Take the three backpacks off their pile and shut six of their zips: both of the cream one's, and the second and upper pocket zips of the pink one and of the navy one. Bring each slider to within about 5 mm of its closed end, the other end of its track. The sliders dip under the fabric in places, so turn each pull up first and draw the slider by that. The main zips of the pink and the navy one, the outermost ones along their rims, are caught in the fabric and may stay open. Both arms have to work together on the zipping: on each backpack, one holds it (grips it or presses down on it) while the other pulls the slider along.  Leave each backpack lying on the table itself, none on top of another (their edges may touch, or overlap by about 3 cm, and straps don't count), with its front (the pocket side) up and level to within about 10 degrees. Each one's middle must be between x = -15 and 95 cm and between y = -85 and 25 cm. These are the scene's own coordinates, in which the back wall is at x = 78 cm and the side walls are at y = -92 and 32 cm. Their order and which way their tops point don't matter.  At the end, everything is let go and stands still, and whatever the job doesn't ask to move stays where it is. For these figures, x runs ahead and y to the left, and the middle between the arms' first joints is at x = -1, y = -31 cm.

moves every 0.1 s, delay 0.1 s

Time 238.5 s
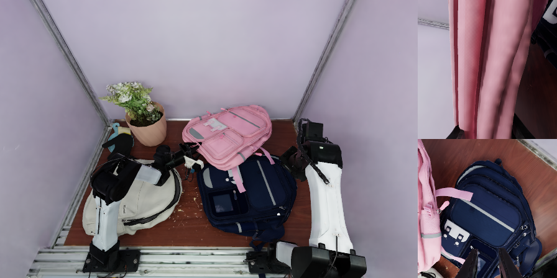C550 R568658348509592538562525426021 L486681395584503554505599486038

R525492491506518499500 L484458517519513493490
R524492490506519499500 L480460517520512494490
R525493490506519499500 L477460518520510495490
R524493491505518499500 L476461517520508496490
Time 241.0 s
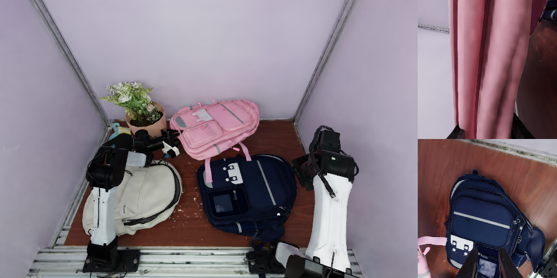C550 R576657340515592538534531411021 L465678410593497537508599488038

R508495504502500496500 L498474506516497498490
R507495504502500496500 L497475505515497498490
R507495505502500496500 L497479504513496498490
R507495505502499496500 L497482504511496498490
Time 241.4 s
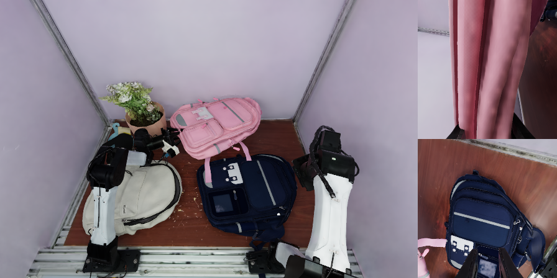C550 R576657340515591538534531411021 L465676410593495536508599493038

R507495505502499496500 L496485504510496499490
R507495505502499496500 L496486504509496499490
R507495505502500496500 L497487504508496499490
R507495505502500496500 L497487504508496499490
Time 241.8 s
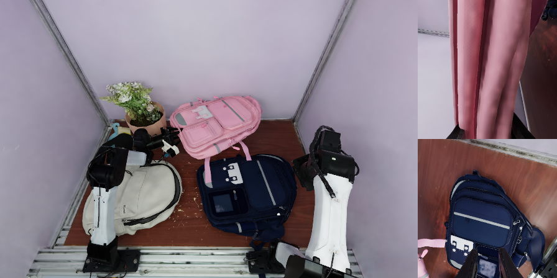C550 R576657340515591538534531411021 L465675410593494536509599495038

R506495505502500496500 L497488504508496499490
R506495505502500496500 L497488504508496499490
R506495505503500496500 L497488504507496499490
R506495505503500496500 L497488504507496499490
R505495505502500497500 L498488504507496499490
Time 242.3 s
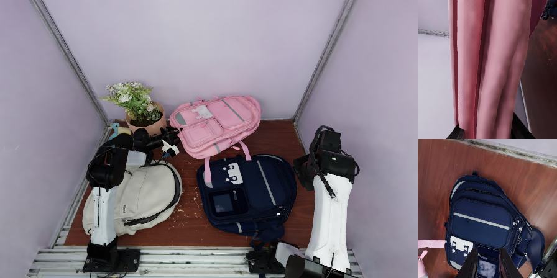C550 R576656340516591538534531411021 L465675410593493536509600495038

R505496504502500497500 L498489504507496499490
R505496504502500497500 L498489504507496499490
R506511501496501502500 L498489504507496499490
R507525498491502507500 L498489504507496499490
R507538494486503512500 L498489504507496499490
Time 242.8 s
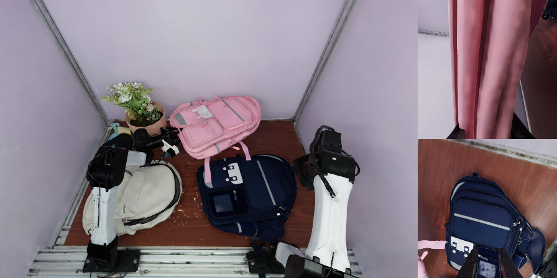C550 R577657340515592537533530410021 L465675410593493536509600496038

R503544490484502515500 L498489504507496499490
R498542487485502517500 L498490504506496499490
R495538486486502518500 L498492504505497499490
R493535485487503519500 L498493504504497499490
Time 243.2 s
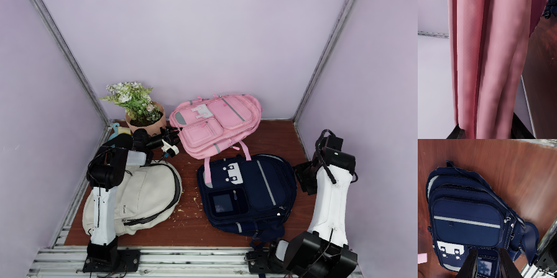C550 R579670337503598521523520405021 L465674410593492536509600499038

R492534484487504520500 L498494505503497499490
R490532482487504521500 L498495505502497499490
R488529481488505522500 L498496505501497500490
R486527481489505522500 L498498504501497500490
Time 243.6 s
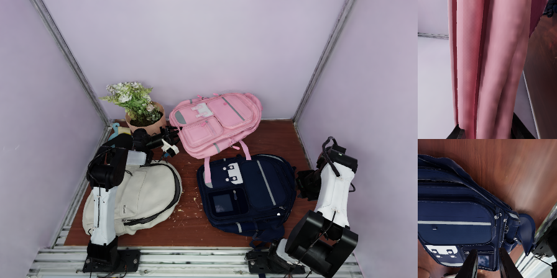C550 R579681333486599508514510401021 L465672410593491535509600501038

R485526481489506523500 L498498504500497500490
R484526483491506522500 L498498504500497499490
R484525485492505520500 L498498504500497499490
R485521488494504517500 L498498504500497499490
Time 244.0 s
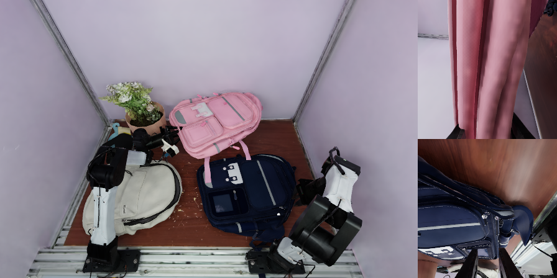C550 R576690328466594500504502400021 L465672410593491536509600502038

R489517493497502511500 L498499504499497499490
R493514497499501507500 L498499504499497499490
R495512498500500504500 L498499504499497499490
R497511499500500503500 L498499504499497500490
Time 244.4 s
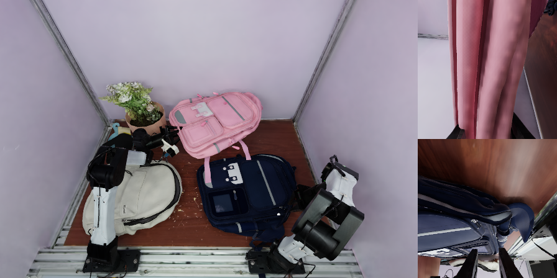C550 R574696325457590498501498400021 L465672410593490536509600503038

R497511499499500503500 L498499504
R497511498499500503500 L498500504499497499490
R497511498499500503500 L498500504499497499490
R496509498499500503500 L498500504499497499490
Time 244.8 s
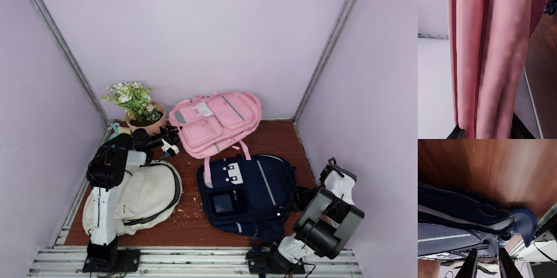C550 R574699325457590499500499400021 L465672410593490536509600503038

R497506498499500503500 L498500504499497499490
R497504498499500503500 L498500504499497499490
R496502497498499503500 L498500504499497500490
R495502497498499504500 L498500504
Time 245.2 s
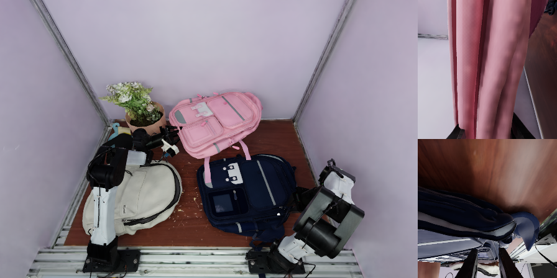C550 R574700326457590499500499400021 L465672410593490536509600503038

R495502496498499504500 L498500504
R495501496498499504500 L498500503498498499490
R495501496499500503500 L498500503498498499490
R495501496498500503500 L498500503
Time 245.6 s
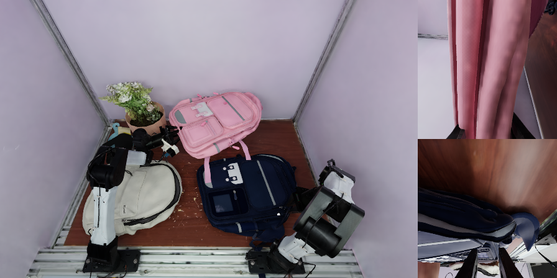C550 R574700326457590499500499400021 L465672410593490536509600503038

R495501496498500503500 L499500503
R496500497498500503500 L498500503
R496500497498500503500 L499500503
R496500497499500503500 L498500503
R496500497499500503500 L499500503
R496500497498500503500 L499500503
R496500497498500503500 L499500503
R496500497498500503500 L499500503
R496500497498500503500 L499500503
R496500497498500503500 L499500503
R496500497499500503500 L499501503
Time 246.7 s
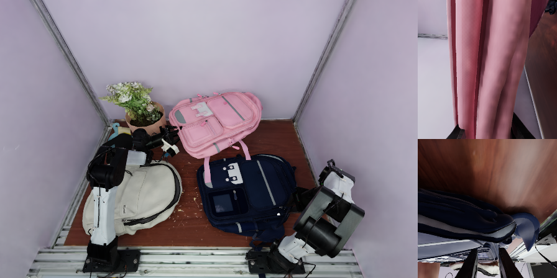C550 R574701326457590499500499400021 L464672410593490536510599503038

R496499497 L499501503
R496499497 L499501503
R497499496 L499501503
R497499496 L499501502
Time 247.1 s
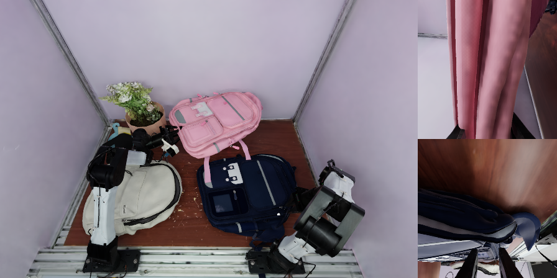C550 R574701326456590499500499400021 L464672410593490536510599503038

R497499496 L499501502
R497499496 L499501502
R496499496 L499501502
R497500497 L499501502
R497500497 L499501502
R494507496499499503500 L499501502
R491514495499499504500 L499501502
R491519496499499504500 L499501502
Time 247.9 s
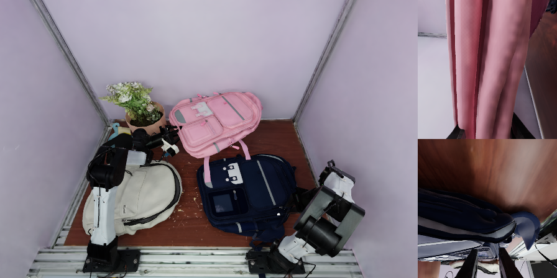C550 R573701325454589498500498400021 L464671411592490537510599503038

R495520499 L499501501
R499514503
R501512504
R501511504
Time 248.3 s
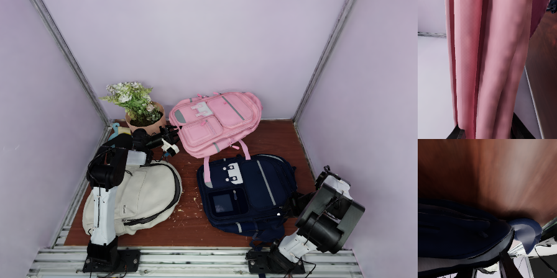C550 R570706323451587496500496400021 L464671411592490537510599503038

R501512503
R501509503
R503508503
R505509503501499497500
